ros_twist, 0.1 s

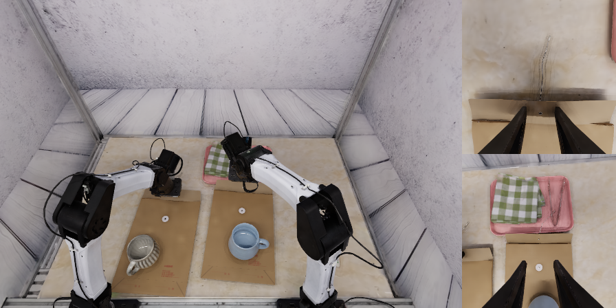R 403 -117 160, 51 -5 -86, -9 -100 0, 39. L 415 165 32, 37 -1 -93, -6 -100 -1, 39. Camera -149 -67 880, 67 0 -74, 0 -100 0

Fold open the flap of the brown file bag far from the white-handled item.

right_twist: {linear: {x: 0.000, y: 0.000, z: 0.000}, angular: {x: 0.00, y: 0.00, z: 0.00}}
right_gripper: {position: 0.040}
left_twist: {linear: {x: -0.004, y: 0.000, z: 0.002}, angular: {x: 0.00, y: 0.00, z: 0.00}}
left_gripper: {position: 0.040}
